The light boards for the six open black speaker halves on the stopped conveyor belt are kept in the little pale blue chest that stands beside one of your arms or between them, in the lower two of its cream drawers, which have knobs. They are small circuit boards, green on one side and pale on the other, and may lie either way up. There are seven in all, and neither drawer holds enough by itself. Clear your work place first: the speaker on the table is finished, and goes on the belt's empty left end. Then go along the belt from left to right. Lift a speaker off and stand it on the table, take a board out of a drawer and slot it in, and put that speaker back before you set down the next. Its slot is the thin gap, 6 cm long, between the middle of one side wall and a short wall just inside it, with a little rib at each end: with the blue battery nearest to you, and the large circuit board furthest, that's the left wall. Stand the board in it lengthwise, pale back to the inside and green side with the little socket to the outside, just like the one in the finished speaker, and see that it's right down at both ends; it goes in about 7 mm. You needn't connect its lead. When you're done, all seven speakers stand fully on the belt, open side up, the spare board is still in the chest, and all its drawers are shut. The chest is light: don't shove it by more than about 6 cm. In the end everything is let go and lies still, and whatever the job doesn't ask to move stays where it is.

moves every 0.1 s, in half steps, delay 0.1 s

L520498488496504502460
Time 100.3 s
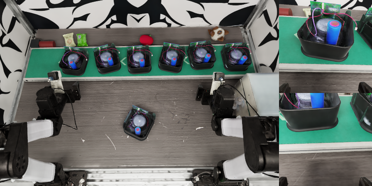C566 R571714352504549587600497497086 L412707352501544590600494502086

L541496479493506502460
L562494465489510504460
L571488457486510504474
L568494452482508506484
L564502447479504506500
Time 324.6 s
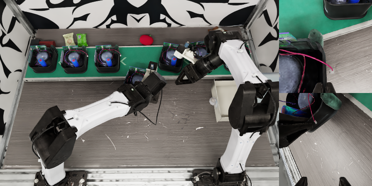C566 R531689344431570483552564557037 L502700346516578560596502472003

L500454604511490496497
L503454606511490496497
L505450608514490496497
L506454606515492494497
L505458605515492494497
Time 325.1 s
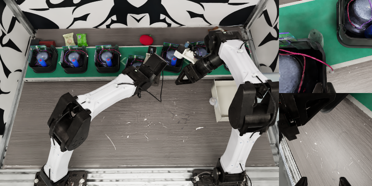C566 R531689344431570483552564557037 L502702364511579560598503479003

L505460592514494496497
L504464583514496496497
L504464571514498496497
L504456555514500496497
L504456542515500494497
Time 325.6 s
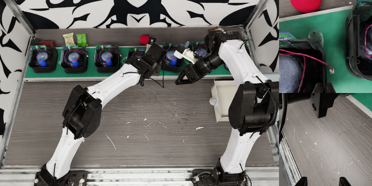C566 R531689344431570483552564557037 L503708377508579560599503483003

L503460534515500494497
L503470531515500494497
L503476531515500494497
L503478531514500496497
L501484527513500497497
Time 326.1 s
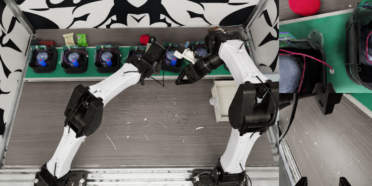C566 R531689344431570483552564557037 L503708379509578561599502483003

L500490526513500497497
L498494524510500498497
L496496520508500499497
L496500517507500501497
L495500516507500501497
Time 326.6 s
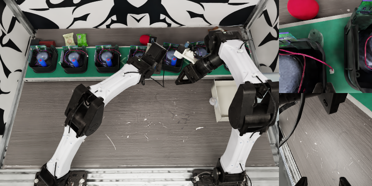C566 R531689344431570483552564557037 L504709380510576564599501483003

L493498515
L493498512
L491498511
L491498511
L492498509
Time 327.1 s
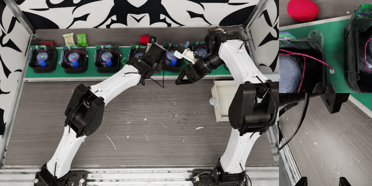C566 R531689344431570483552564557037 L504709381511575565599501483003

L492498509
L494498508
L493496505
L495496503
L496496502
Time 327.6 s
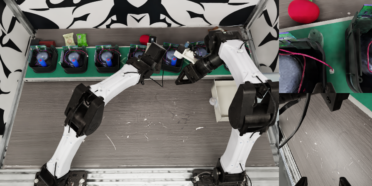C566 R531689344431570483552564557037 L504709382511575565598501482003

hold
hold
hold
R506502492501496493514 L500496500500498500514
R514506486501490486514 L500496500500498500514
R528510472500480474508 L500496500500498500511
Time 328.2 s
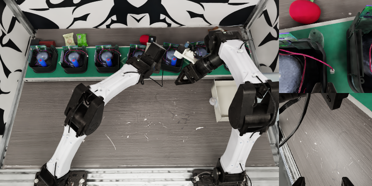C566 R531690344432571483552564557046 L503709382510575566599502483011

R540514460502472466500 L505498497
R551514454503466458500 L509488495
R552514449504460454500 L509476495
R553510445505458453500 L509458495
R556506445505456453500 L509446495
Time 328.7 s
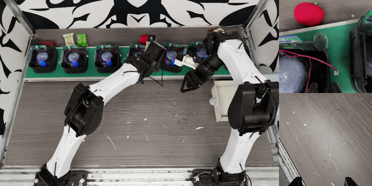C566 R538694338450583474555554564050 L502707383508574566599503484016

R558502444507456451500 L508444494
R561502441505456453500 L506444492
R554500446504456451500 L505458488
R550498455504456451500 L503470487
R542494467507456451500 L501486486494502501500
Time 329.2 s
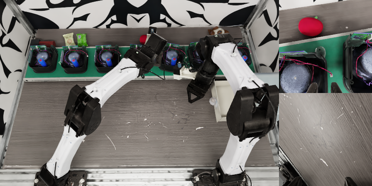C566 R546696330481593467550538578050 L503697384509573567599502484016

R540492470507458451500 L503492487
R540492476507458451500 L506494489
R542490480505458453500 L506492492
R544492484505458453500 L508490494
R546492488507458451500 L509490495
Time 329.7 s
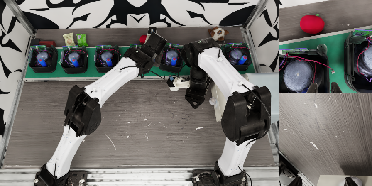C566 R550698326514594470538523590050 L503697383508575566599504484016

R544492490507458451500 L508490496
R543490494508458452500 L508494496
R542488506511458452500 L507496495
R539488516514456452500 L505496497
R532484527514460457500 L503496500
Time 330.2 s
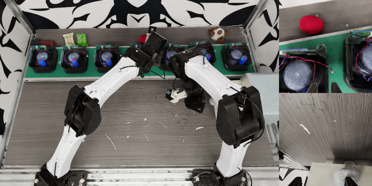C566 R554700324545586477521515597050 L503696383509575566599503484016

R527484530515466463500 L500496500
R523484532513472469500 L500496500
R520488529510476472500
R517490527507476472500
R515494525506476471500
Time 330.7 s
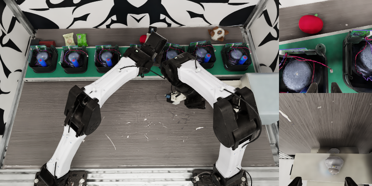C566 R557698328561579493507504600050 L503696383509575565599503483016

R513496521503480474500
R514498514501484480500
R512496510500488484500
R511496506497490487500
R509496505497490487500
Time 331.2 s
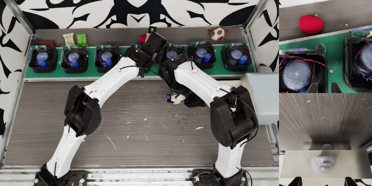C566 R557698331566575499502500600050 L503696383509575565599502483016

R507496504496492489500
R507496504498492490500
R507496501496492492500
R506496499498494493500
R504498498498496496500
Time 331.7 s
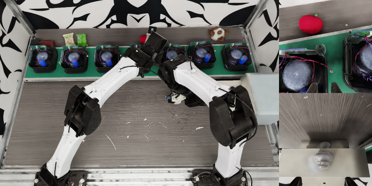C566 R558698331569573501499500600050 L503696383509575565599502483016

hold
L500496500
hold
hold
hold
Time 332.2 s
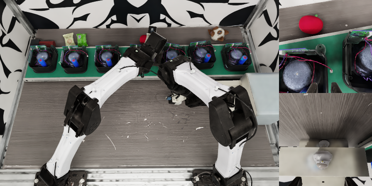C566 R558698331570571501497501600050 L503696383509575566599502483016

hold
R510506498
R518514497500498500500
R531526500
R536530506505496504500
R539526516511498506500
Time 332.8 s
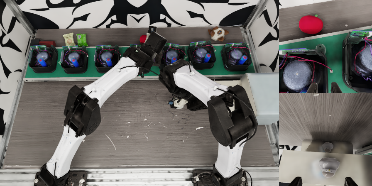C566 R561702328572570498495507600050 L503696383509575566599502483016

R535522521515498507500
R538514526515498507500
R544510525515498507500
R558502524513498506500
R565496522512498505500
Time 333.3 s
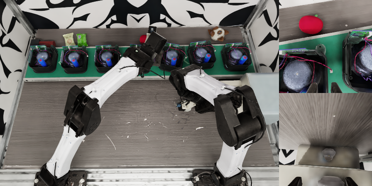C566 R571708328571570499495507600050 L503696383509575566599502483016

R571490524512498505500
R572488526512496505500
R569488526510496503500
R559488525512496502500
R547488525510494500500
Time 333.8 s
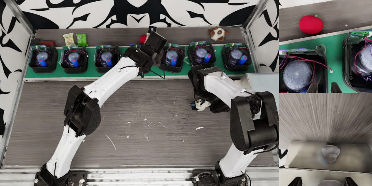C566 R585709329570571498496506600050 L503696383509575566599502483016

R538486523512494502500
R533484522513496500500
R530484520513498500500
R528484520513500500500
R525486520513500500500
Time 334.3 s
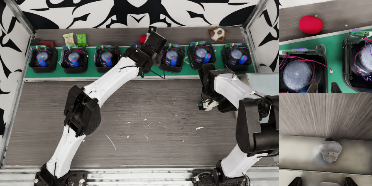C566 R592709330569572499494507600050 L503696383509575566599502483016

R523484519513500500500
R519484518513500500500
R517482517514500499500
R519484518514500499500
R516484515514500499500
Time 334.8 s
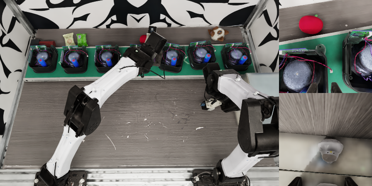C566 R595709330569572499494507600050 L503696383509575566599502483016

R513482516514500499500
R509482518514502499500
R509482518514502499500
R507482516514502499500
R507482516514502499500
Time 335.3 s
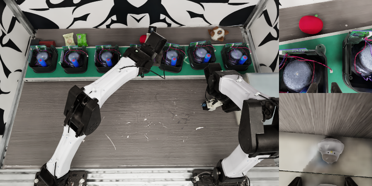C566 R595709330569572500493507600050 L503696383509575566599502483016

R506484515511502499500
R505488512508502499500
R504492508
R504494508
R502494507
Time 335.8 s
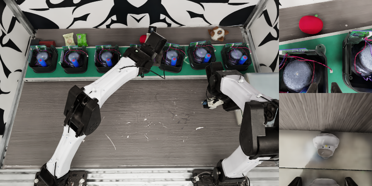C566 R596708331569572502494503600050 L503696383509575566599502483016

R502494507
R501496506
R500496503
hold
hold
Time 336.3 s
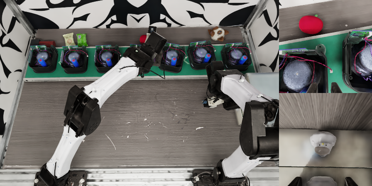C566 R596707332570572503494502600050 L503696383509575566599502483016

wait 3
R490490500
R478480498
R467472496504504501500
R456470490509508502500
R460486485517518504500
R468500482526526506500
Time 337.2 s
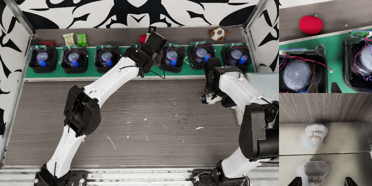C566 R593702334570571506496495600050 L503696383509575566599502483016

R476512483533532507500
R477518484538534508500
R477524484539536509500
R477526487542536509500
R478524489545536508500
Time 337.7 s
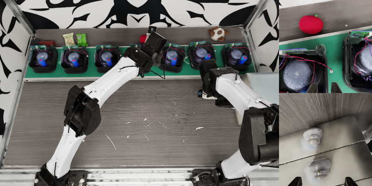C566 R590701333570571509515473595050 L503696383509575566599502483016

R476524491546536510500
R478522492546536510500
R477524494548536508500
R477524494548536508500
R478524492548538508500
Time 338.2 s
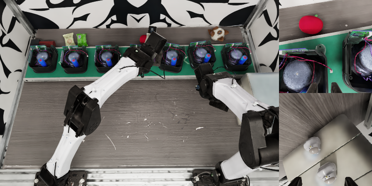C566 R587703332570570515534449579050 L503696383509575566599502483016

R479522494548538508500
R479520494549538509500
R479522494549536509500
R481522492549536507500
R484520492551536508500
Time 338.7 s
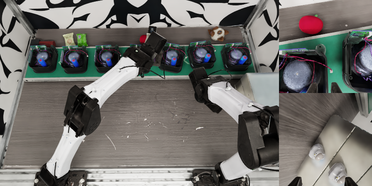C566 R584705332571568520551432552050 L503696383509575566599502483016

R488520493552534506500
R492520491553532505500
R495518493555530506500
R494518498556532507500
R496518499556532507500
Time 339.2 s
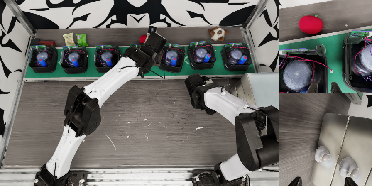C566 R583707330574562525559422520050 L503696383509575566599502483016

R496522502556534507500
R498526499553534507500
R500530497551534508500
R499534494549534507500
R499532492547536505500
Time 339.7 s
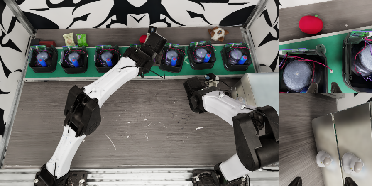C566 R583708331577556530563425481050 L503696383509575566599502483016

R499528492547536505500
R500524490547536505500
R500520490547534505500
R498518490547534505500
R498516490547534505500
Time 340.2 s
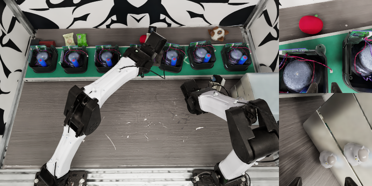C566 R584711331581551529558438447050 L503696383509575566599502483016

R498516490547534505500
R500514490547536505500
R500514490546536504500
R500514487544534503500
R501516486544534503500
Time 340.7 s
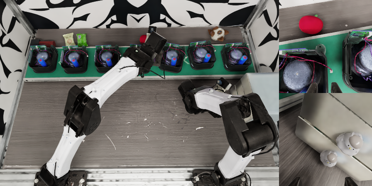C566 R584712331585547526546461420050 L503696383509575566599502483016

R501516483544534503500
R501514486544534503500
R500514484543534501500
R501512483534528499500
R501514483527524499500
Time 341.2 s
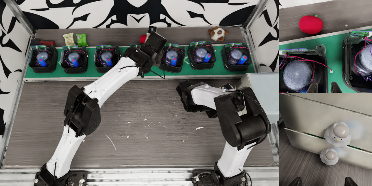C566 R584713331588544521528490404050 L503696383509575566599502483016

R502512481515514497500
R501512483505508497500
R500512484497504495500
R500512484492500494500
R500512484491500495500
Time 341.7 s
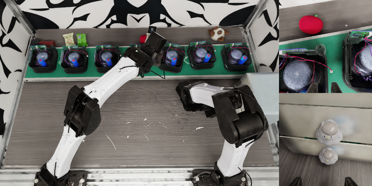C566 R584713330589543518519503402050 L503696383509575566599502483016

R500512484489498494500
R500512484491498495500
R500508487493498496500
R502504491
R502502494
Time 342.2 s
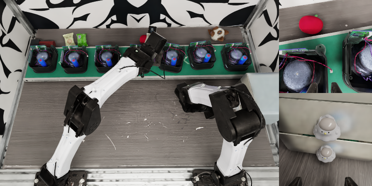C566 R584714329589542518520500402050 L503696383509575566599502483016

R503502497
hold
hold
hold
hold
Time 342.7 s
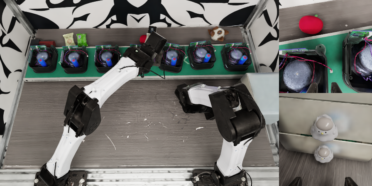C566 R584714328589541517520499402050 L503696383509575566599502483016

R510508503
R522516505500502500500
R534522509
R540522515
R534520518
R526514522
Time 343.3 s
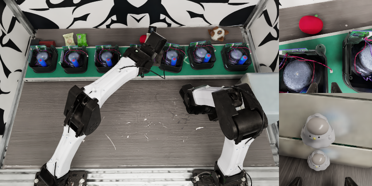C566 R589718327590541515518496402050 L503696383509575566599502483016

R519510524506498502500
R516506521507500501500
R518504520507500501500
R514504514
R514506511
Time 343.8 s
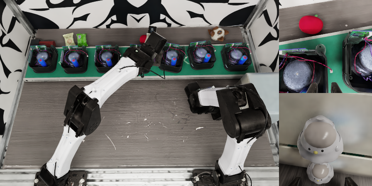C566 R593720329590541515518497402050 L503696383509575566599502483016

R515504513
R514502514
R510500513
R504498514507498501500
R503496513
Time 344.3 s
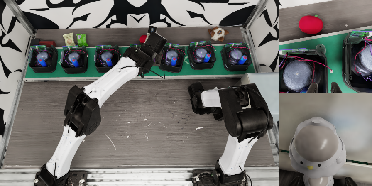C566 R595721329590541515518496402050 L503696383509575566599502483016

R502496510
R501494511507500501500
R502494510
R502494507
R502494504
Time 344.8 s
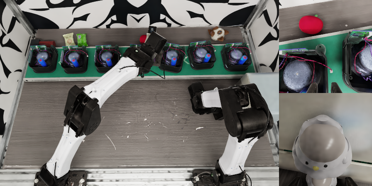C566 R596722330590541516519497402050 L503696383509575566599502483016

R500494503
R500494503
R499494502
R499496502
hold
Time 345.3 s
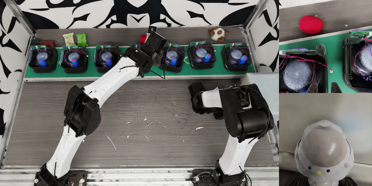C566 R596721331590541517519499402050 L503696383509575566599502483016

hold
hold
R500500500499500502477
R500500500499500502477
R500500500499500502487
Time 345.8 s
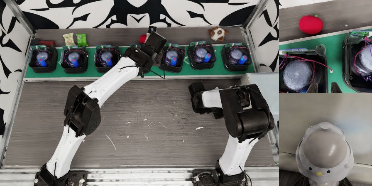C566 R596721331590541517519499402037 L503696383509575566599502483016

R500500500500500500492
R500500500500500500492
R500500500500500500493
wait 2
R493500499499500502490
R487500500
R470500499497500513490
R456502497495502522490
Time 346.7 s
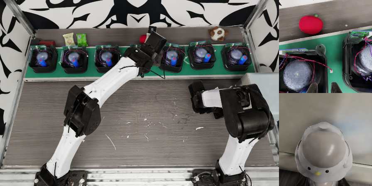C566 R595721331589541516519499402035 L503696383509575566599502483016

R437504495492500535490
R425508493490500546490
R417514491488500552490
R411520492486500558490
R427526492486500548490
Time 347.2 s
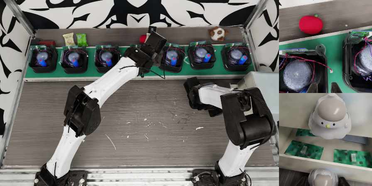C566 R587718331582555516518501402035 L503696383509575566599502483016

R431528490486500545490
R435528488486500543490
R435524488487500541490
R446520487488500534490
R450518485487500528490
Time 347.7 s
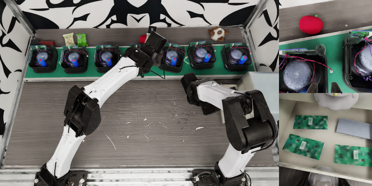C566 R578719331569571514518502402035 L503696383509575566599502483016

R456516484488500524490
R456516484488498521490
R459514484488498521490
R463512485488500518490
R464512484489500517490
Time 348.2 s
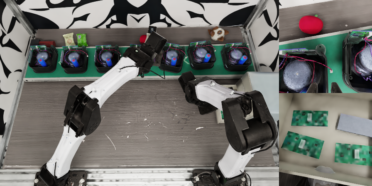C566 R573720331563577513518502402035 L503696383509575566599502483016

R464512484489500514490
R468514482488498511490
R474512484490500510490
R479514485490500510490
R481514485490500510490
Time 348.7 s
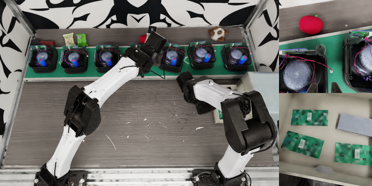C566 R571720331561578513518503402035 L503696383509575566599502483016

R481514485490500510490
R481514485490500510490
R483514486490500510490
R489512485489500507490
R493512486492500504490
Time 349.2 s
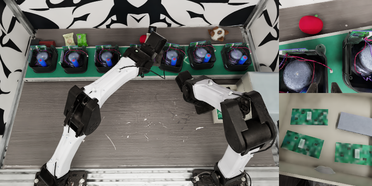C566 R569720331559579513518503402035 L503696383509575566599502483016

R497510487492500501490
R500510487493500499490
R505508488493500499490
R506506489
R506504492
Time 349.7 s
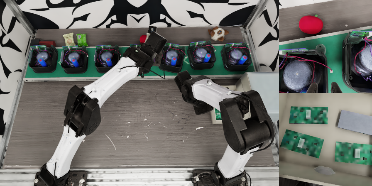C566 R568721331558581512518501402035 L503696383509575566599502483016

R506502492
R505502491
R504502493
R504502493
R504502493
R504502493
R504502493
R504502493
R504502493
R504502493
R502502494
R500502497497500497522
R497502500497500497522
R497498510504500498515
R495490535517500498500
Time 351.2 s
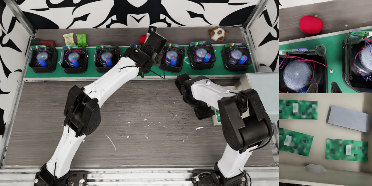C566 R568723325557582503518490402055 L503696383509575566599502484016

R489474542524500499500
R480462546527500499500
R470446553527494499500
R459430562530486501500
R455430577533474507466
